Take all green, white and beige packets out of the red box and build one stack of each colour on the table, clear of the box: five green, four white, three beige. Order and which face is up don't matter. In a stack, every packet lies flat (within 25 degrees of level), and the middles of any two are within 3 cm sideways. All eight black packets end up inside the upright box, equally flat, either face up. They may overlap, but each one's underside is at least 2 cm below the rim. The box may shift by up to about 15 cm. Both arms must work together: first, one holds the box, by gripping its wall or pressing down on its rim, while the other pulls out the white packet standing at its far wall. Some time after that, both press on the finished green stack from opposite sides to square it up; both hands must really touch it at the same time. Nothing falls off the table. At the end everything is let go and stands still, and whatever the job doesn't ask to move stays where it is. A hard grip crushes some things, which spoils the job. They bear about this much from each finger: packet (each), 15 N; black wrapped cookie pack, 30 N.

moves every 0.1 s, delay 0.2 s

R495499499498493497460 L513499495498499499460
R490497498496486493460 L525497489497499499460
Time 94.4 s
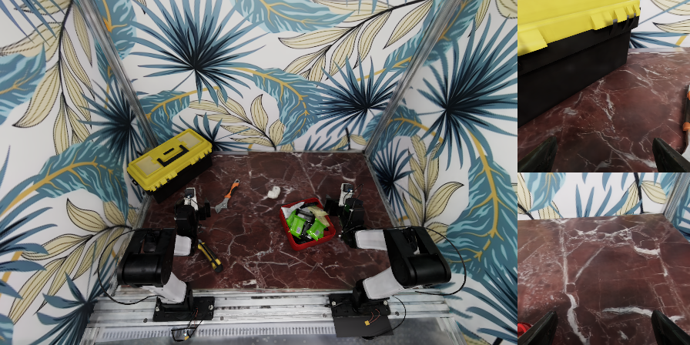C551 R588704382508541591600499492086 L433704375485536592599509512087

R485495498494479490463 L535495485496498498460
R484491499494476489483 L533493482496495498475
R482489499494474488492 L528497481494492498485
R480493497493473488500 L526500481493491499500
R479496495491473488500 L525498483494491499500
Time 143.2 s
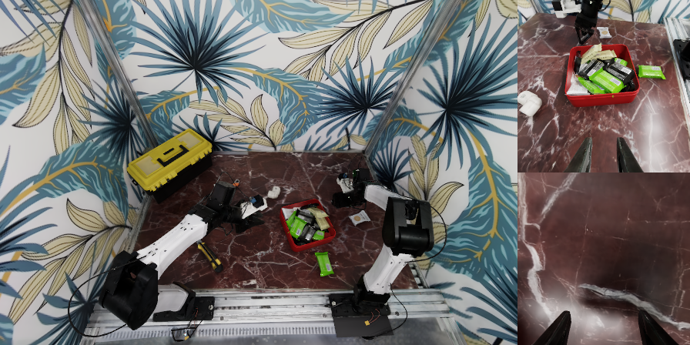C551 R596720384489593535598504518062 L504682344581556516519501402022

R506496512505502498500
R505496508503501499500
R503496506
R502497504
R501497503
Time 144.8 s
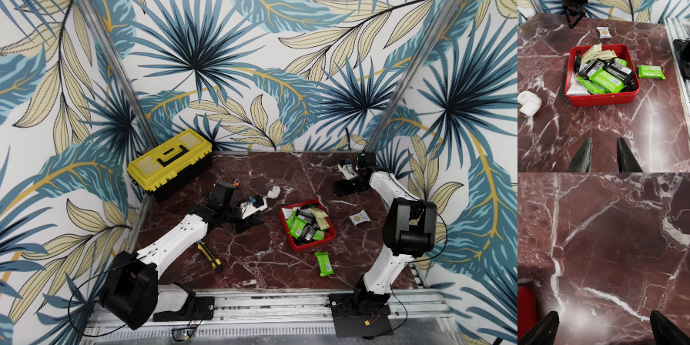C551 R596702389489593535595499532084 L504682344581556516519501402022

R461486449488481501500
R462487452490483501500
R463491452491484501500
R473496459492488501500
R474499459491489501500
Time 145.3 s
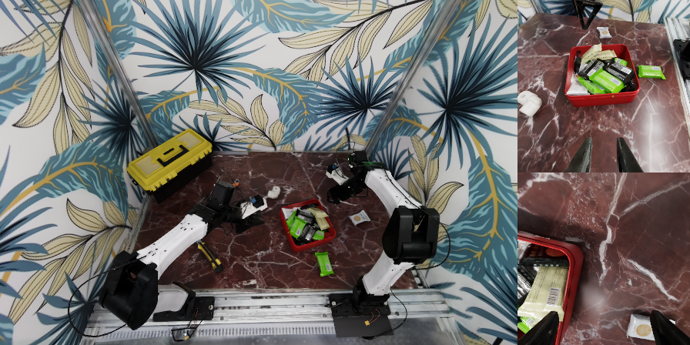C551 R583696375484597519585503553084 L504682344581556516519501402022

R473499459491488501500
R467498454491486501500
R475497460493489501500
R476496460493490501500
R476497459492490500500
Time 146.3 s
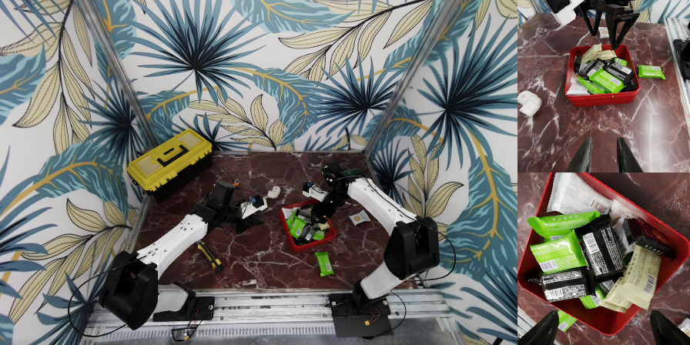C551 R562695354483598502566510575084 L504682344581556516519501402022

R490504473493494500500
R492503475493495500500
R494504476493496500500
R495504477493496500500
R495505476493496500500
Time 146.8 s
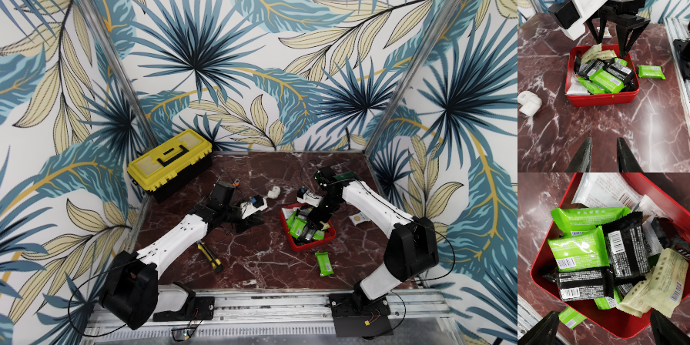C551 R558697349484599497560512579084 L504682344581556516519501402022

R494505476493496500500
R496504478493497501500
R498502481494498501500
R499501483495499501500
R500501483495499501500
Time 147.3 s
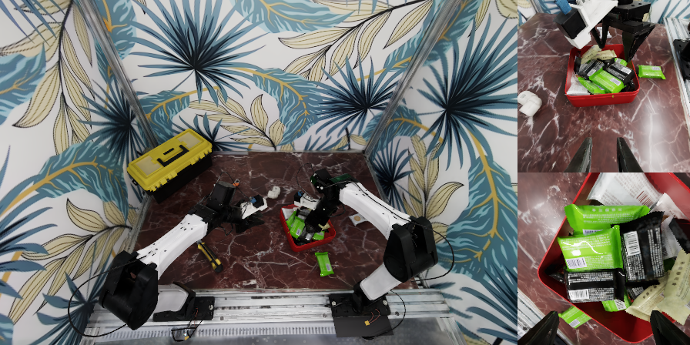C551 R556698346485599494557514581084 L504682344581556516519501402022

R500501484495499501500
R499501484495499501500
R499499486496499501500
R499498490497499501500
R500497495
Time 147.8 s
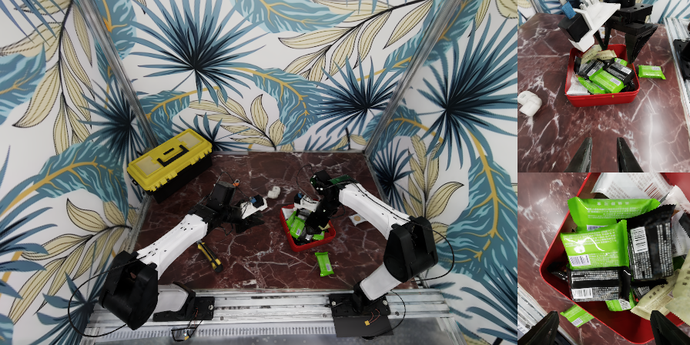C551 R556699344484598491557516581084 L504682344581556516519501402022

R501499498
hold
hold
hold
hold
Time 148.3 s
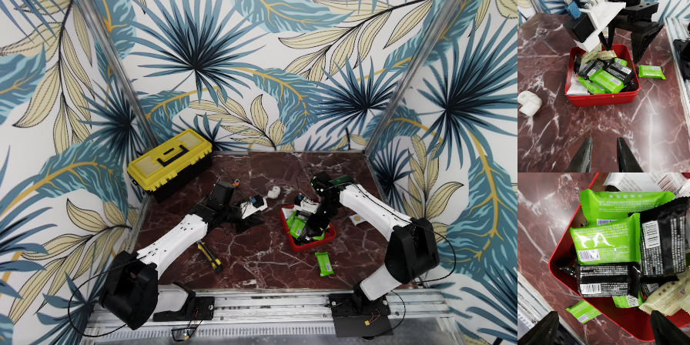C551 R556698342484598489556518580084 L504682344581556516519501402022

R500503501
R500506501500500499500
R500508501
R500509502500499498500
R499511503
R499511504
R499514504
R498514505500499498500
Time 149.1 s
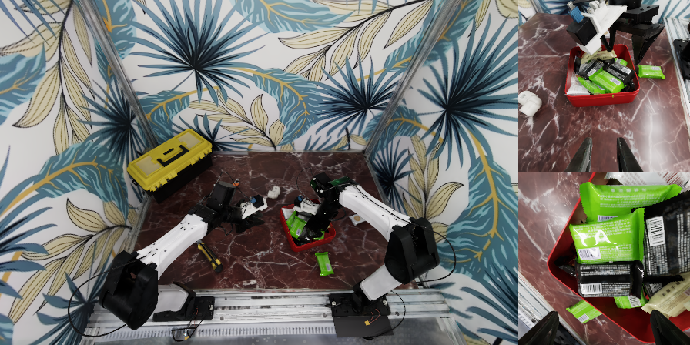C551 R556700341484598488556519580084 L504682344581556516519501402022

R498514505
R498515505
R499516505
R499515505500499497500
R499516504
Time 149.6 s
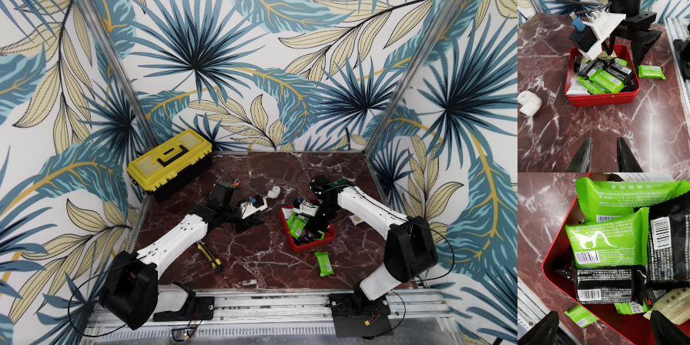C551 R556702340484598487556519580084 L504682344581556516519501402022

R499516504
R499515504
R499516504
R499516504
R500516503
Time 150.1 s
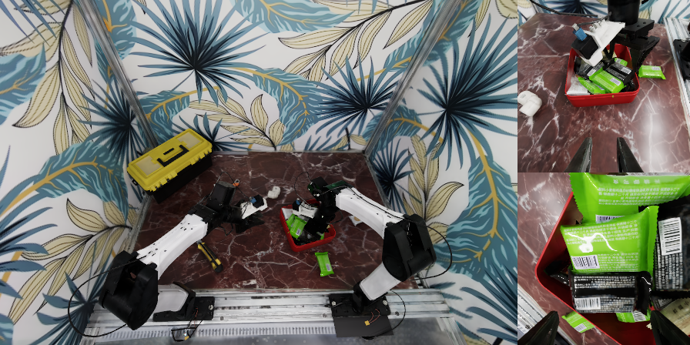C551 R556705340485598487556520581084 L504682344581556516519501402022

R500516504
R499516504
R499514504
R500512505
R500511505
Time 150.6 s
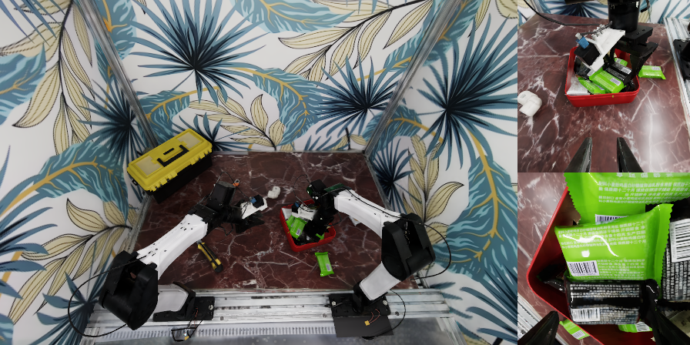C551 R555709339485598487555520581084 L504682344581556516519501402022

R501510505
R501510504
R501509504500501497495
R501509503500501497495
R501509503500501497495
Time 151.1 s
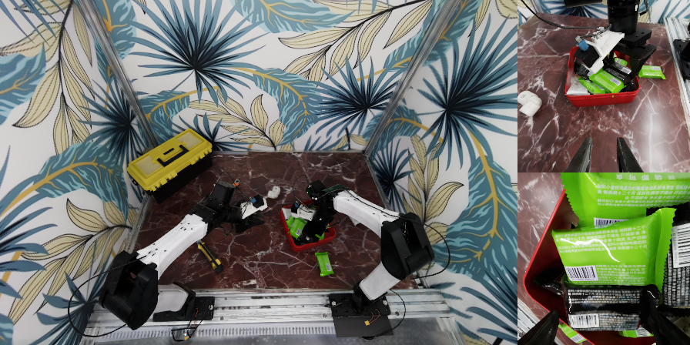C551 R555709340485598487555519581083 L504682344581556516519501402022

R501507503500500498495
R501504502500500499495
R501501502501500499495
R500500501501500500495
R500500501500500500495
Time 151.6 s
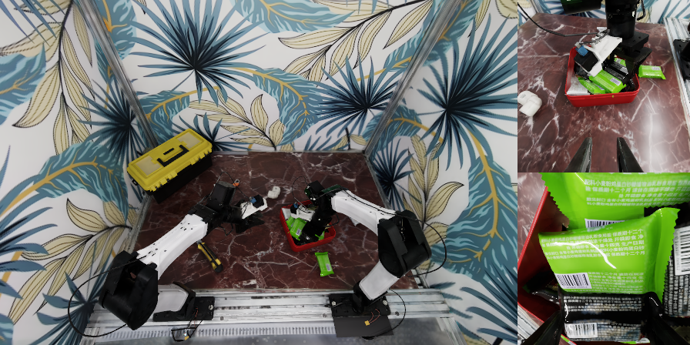C551 R555711340487598487556518581074 L504682344581556516519501402022

R500500500500500500495
R500500500500500500495
hold
R500500500500500500508
hold
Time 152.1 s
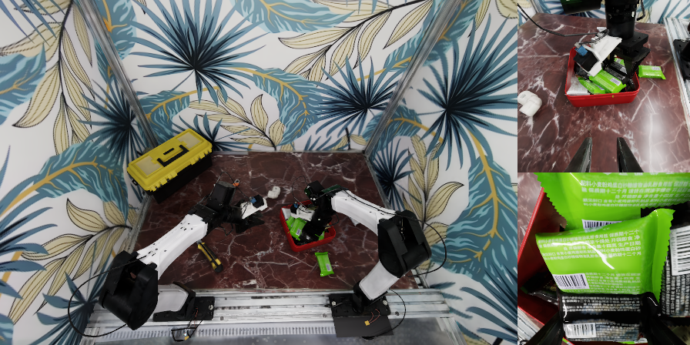C551 R555712341487598487556518581070 L504682344581556516519501402022

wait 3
R500491497
R500482494
R500459494
R500437495
R509437507502506500500
